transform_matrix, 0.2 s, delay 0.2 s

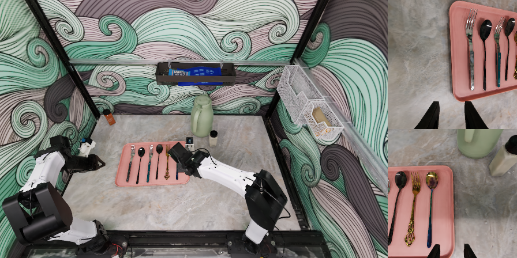R 310 -44 126, 56 4 -83, 2 -100 -4, 32. L 299 372 127, 39 -32 -86, 0 -94 35, 32. Camera -116 -58 877, 65 -1 -76, -1 -100 1
right matrix: 0.826 0.023 0.563 0.310 -0.001 -0.999 0.042 -0.044 0.563 -0.036 -0.826 0.126; gripper: 0.032
left matrix: 0.922 0.000 0.388 0.299 0.135 -0.938 -0.320 0.372 0.364 0.347 -0.864 0.127; gripper: 0.032

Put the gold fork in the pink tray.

right matrix: 0.827 0.013 0.562 0.297 0.016 -1.000 -0.001 -0.073 0.562 0.010 -0.827 0.128; gripper: 0.033
left matrix: 0.921 0.000 0.389 0.299 0.135 -0.938 -0.320 0.372 0.365 0.348 -0.864 0.127; gripper: 0.033
